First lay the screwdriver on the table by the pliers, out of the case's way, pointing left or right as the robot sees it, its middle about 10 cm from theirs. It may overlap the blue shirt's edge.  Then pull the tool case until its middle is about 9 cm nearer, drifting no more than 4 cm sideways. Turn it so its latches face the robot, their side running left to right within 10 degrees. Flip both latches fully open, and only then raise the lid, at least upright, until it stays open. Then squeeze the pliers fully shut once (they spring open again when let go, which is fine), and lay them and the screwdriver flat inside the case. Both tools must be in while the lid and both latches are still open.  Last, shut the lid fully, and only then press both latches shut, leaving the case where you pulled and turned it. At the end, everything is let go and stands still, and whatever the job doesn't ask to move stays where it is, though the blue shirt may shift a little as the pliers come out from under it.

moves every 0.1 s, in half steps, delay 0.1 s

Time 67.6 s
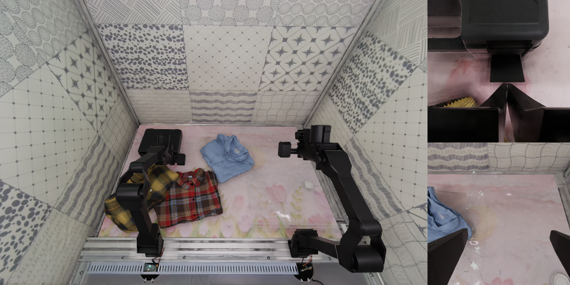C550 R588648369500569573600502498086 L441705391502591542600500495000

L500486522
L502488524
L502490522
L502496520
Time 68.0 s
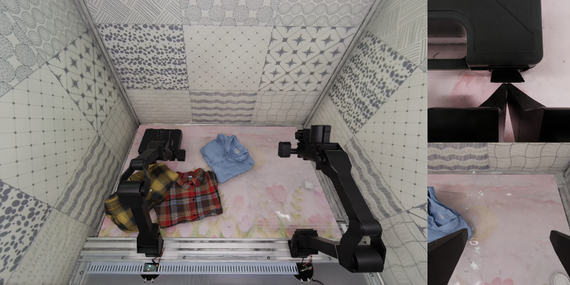C550 R588648369500569573600502498086 L441703396502591542600500494000

L501498516
L500500512
L501502506
L501502504
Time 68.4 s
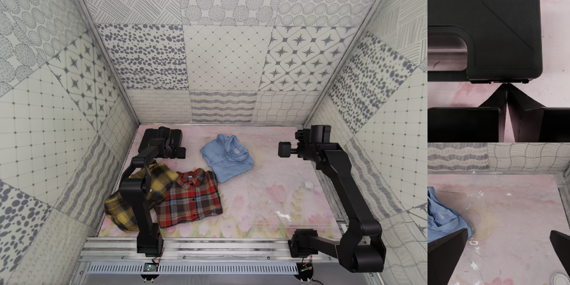C550 R588648369500569573600502498086 L441702398502591542600500494000

hold
hold
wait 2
L493488483500500500514
L485472464500500500507
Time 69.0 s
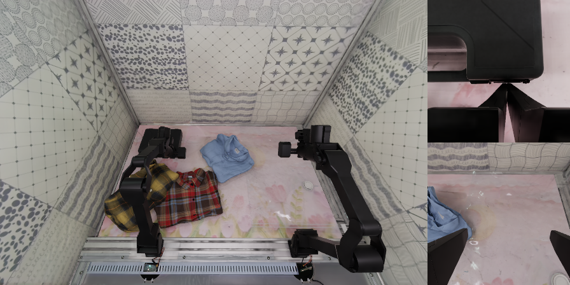C550 R588648369500569573600502498086 L441702398502591542600500495001

L472464469498500500518
L464464482494500501509
L458460493494500501530
L456458494496500501517
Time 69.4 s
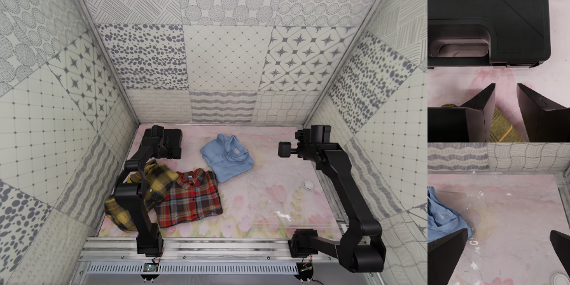C550 R588648369500569573600502498086 L434695393501592540600501495029

L457460496496500501528
L457462496494500499517
L457460496494500499528
L458462493494502499517
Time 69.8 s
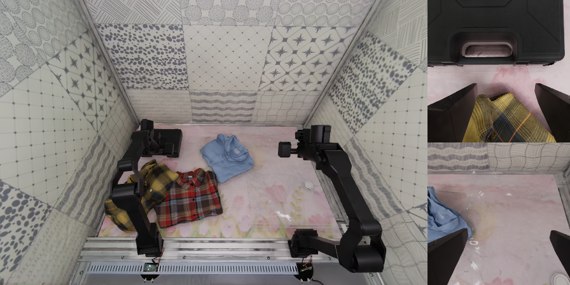C550 R588648369500569573600502498086 L425687393502593536600500495068

L465470496496500501518
L475478498498500500507
L489490498498502500505
L496496499
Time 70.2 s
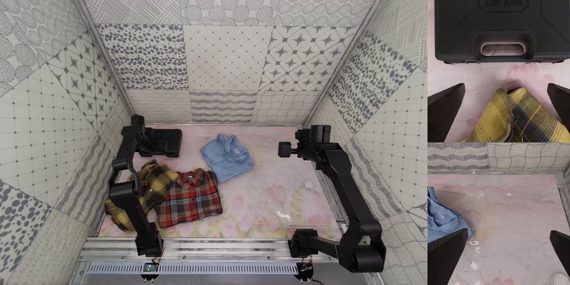C550 R588648369500569573600502498086 L420682392501594534600500495086

hold
hold
hold
hold
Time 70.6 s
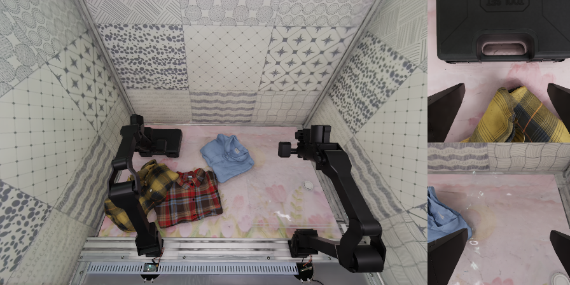C550 R588648369500569573600502498086 L420682392502594534600500494086

hold
hold
hold
hold
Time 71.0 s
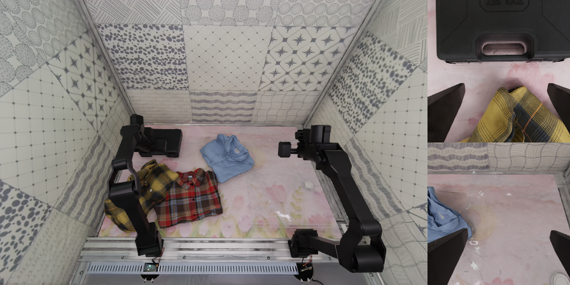C550 R588648369500569573600502498086 L420682392502594534600500494086

hold
hold
hold
hold
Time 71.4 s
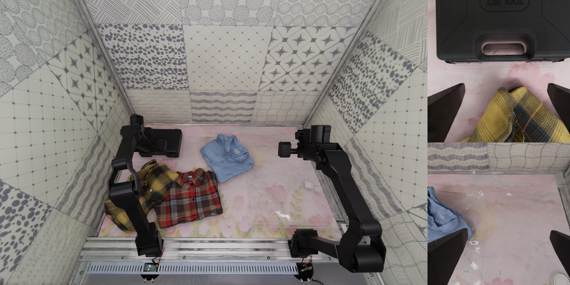C550 R588648369500569573600502498086 L420682392502594534600500494086

hold
hold
hold
hold
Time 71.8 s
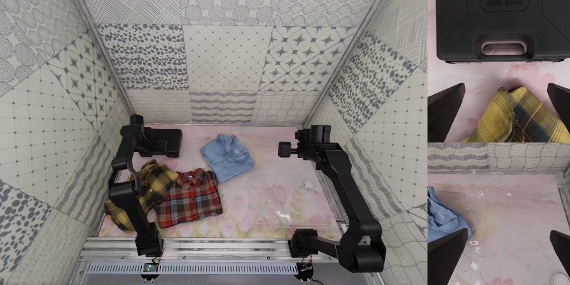C550 R588648369500569573600502498086 L420682392502594534600500494086

done
